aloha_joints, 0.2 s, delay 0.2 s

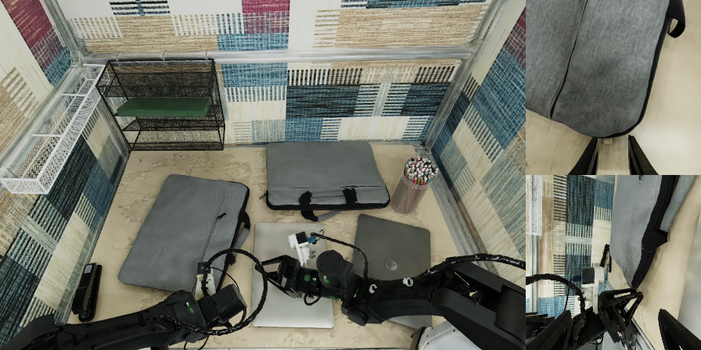R joints 56 87 24 49 -15 76, 192 49 125, 32 91 -25, 8 -29 -96, 78. L joints -61 58 23 -41 -27 -62, 147 193 28, 48 4 -87, 8 -100 0, 28. Camera -124 40 876, 64 1 -77, -1 -100 -3
[-1.064, 1.017, 0.398, -0.716, -0.465, -1.089, 0.31, 0.972, 1.512, 0.412, 0.850, -0.256, 1.320, 0.85]

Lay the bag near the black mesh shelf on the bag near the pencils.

[-1.067, 1.015, 0.383, -0.708, -0.454, -1.083, 0.30, 0.972, 1.512, 0.412, 0.850, -0.256, 1.320, 0.85]
